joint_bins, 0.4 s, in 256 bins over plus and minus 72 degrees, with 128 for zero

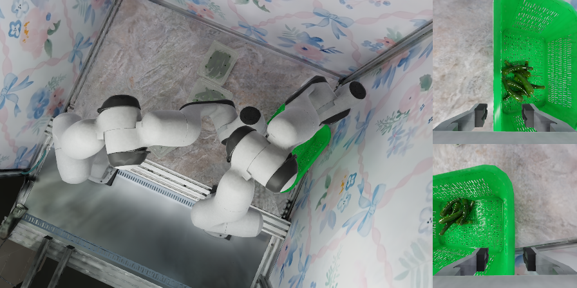R joints 14 32 -38 -113 21 123 -66, 524 -511 137, -22 6 -97, 94 -25 -23, 45. L joints -55 37 -5 -101 -18 149 15, 336 -311 138, -8 -29 -95, -25 -92 30, 45. Camera 172 -194 1425, 5 3 -100, 41 -91 -1

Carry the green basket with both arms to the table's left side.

128 128 128 128 128 128 128 148 128 128 128 128 128 128 128 150
